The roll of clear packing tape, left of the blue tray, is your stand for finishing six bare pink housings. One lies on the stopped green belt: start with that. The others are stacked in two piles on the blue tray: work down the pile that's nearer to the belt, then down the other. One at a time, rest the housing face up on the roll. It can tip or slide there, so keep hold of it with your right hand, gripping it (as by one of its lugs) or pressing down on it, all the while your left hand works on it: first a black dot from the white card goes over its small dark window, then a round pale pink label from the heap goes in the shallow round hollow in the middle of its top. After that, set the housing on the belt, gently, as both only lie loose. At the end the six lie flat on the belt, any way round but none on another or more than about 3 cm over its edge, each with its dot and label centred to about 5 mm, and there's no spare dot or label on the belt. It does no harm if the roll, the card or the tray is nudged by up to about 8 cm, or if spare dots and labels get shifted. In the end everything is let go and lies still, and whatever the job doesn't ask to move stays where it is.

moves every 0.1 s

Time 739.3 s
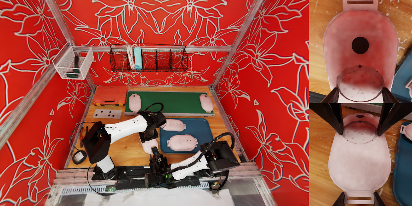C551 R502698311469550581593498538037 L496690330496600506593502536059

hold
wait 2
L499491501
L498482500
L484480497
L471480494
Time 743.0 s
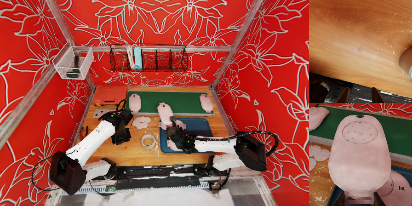C551 R531685355482548586597496523037 L459684322500600499593501536031

R526485535506505504490
R526484534507504504490
R527486532507504504490
R528487531507504504490
R528486531508504504490
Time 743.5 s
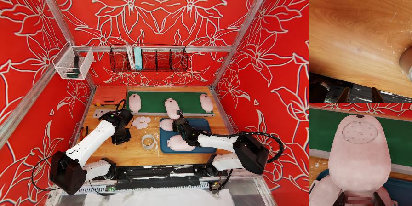C551 R544686368487549586599496517037 L459684322500600499593501536031

R529485531508504504490
R530487530508504503490
R530489530508504503490
R531492530507504502490
R532493530507504502490
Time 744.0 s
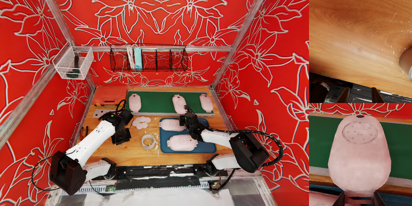C551 R558687378492549587599497510037 L459684322500600499593501536031

R533491530508504502490
R533489531508503502490
R521485525509502502490
R521483527510502501490
R524480531511503501490
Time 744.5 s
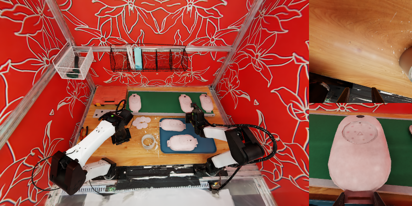C551 R570692385496552585600498507037 L459684322500600499593501536031

R520478530511503502490
R527477533511505501490
R528477535512504501490
R523478532511503501490
R519487526511503500490
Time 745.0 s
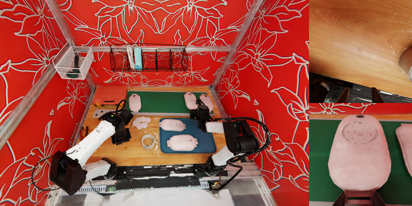C551 R581694393500552586600499501037 L459684322500600499593501536031

R511493520510502500490
R506492517510501499490
R504490513509501499490
R505486512509502499490
R505489510508503500490
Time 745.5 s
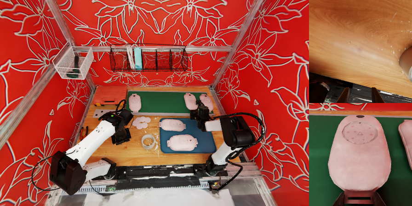C551 R582698395498552585600499503037 L459684322500600499593501536031

R505494508506503500490
R505496506505503499490
R505496506505503499490
R506495506505504499490
R506498504504504499490
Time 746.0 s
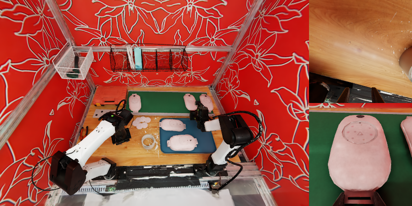C551 R581700395498553585600499503037 L459684322500600499593501536031

R506500503503503499490
R505503502502503499490
R505503501502503499490
R505502500502503499490
R506502500502503499490
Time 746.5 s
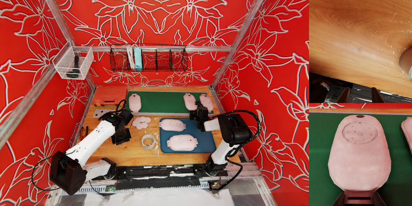C551 R581700396498552585600499503037 L459684322500600499593501536031

R506502500501503499490
R506501500501503499490
R505501499501503499490
R505501499501503499490
R505501499501503500490
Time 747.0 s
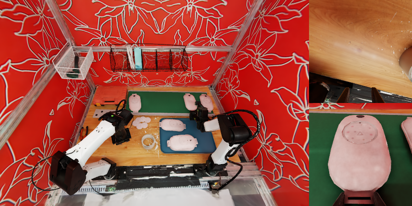C551 R581701396498551586600499503037 L459684322500600499593501536031

R504500499
R504500500
R504500500
R504500500
R504500500
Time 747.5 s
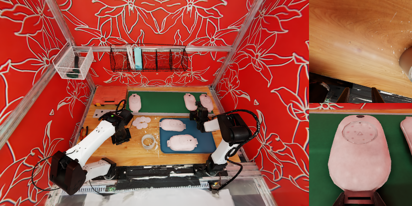C551 R582701396498551586600500502037 L459684322500600499593501536031

R503500500
R503500500
R502500500
hold
hold
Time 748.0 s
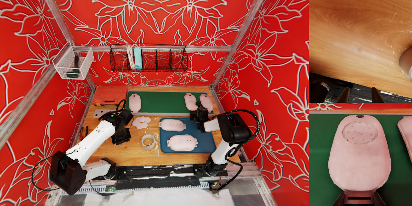C551 R582701396500551586600500501037 L459684322500600499593501536031

hold
hold
R500499500500500499514
R499498500
R498498500500499500519
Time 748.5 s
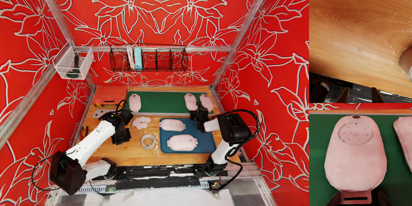C551 R584701396502551586600498498049 L459684322500600499593501536031

R494498500499497501509
R492499500499496501500
R492499500499496502500
R492499500499496502500
R492499500499496502500
R492490490499496502500
R493481480499497501500
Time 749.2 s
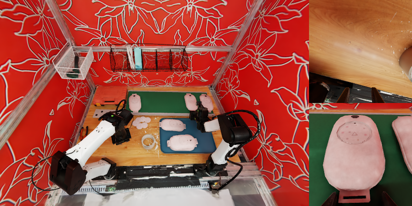C551 R584699395503551586600498498058 L459684322500600499593501536031

R493472480500495501500
R494469486500494501500
R491484487498486501500
R488498485497479501500
R487505484498474501500
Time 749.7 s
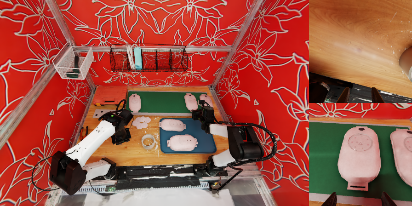C551 R584690390496549587600498506058 L459684322500600499593501536031

R483509482499470501500
R478508481500468501500
R476505482501466502500
R476504481502466502500
R476506479501465502500
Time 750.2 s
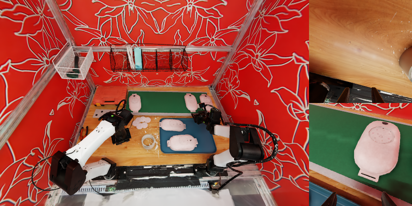C551 R582693384467551580592498539058 L459684322500600499593501536031

R476507479501465502500
R476507479500465503500
R477504481502466503500 L493504513500496501500
R478502480502466504500 L486508526500492501500
R481502482501474504500 L487507525500493501500
